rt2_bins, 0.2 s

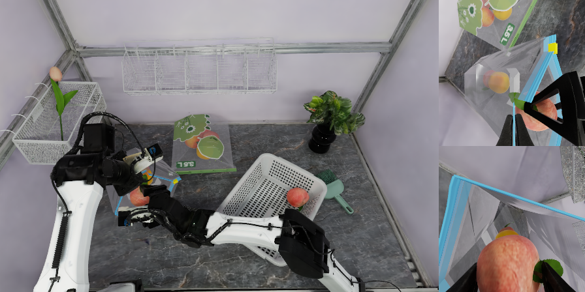R 265 288 180, 62 71 -33, 57 -12 81, 68. L 290 290 268, 51 -17 -85, -78 -51 -36, 1. Camera -113 62 872, 64 -1 -77, -1 -100 0

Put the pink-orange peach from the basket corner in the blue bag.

0 128 128 128 128 127 128 17 128 128 128 128 128 128 255
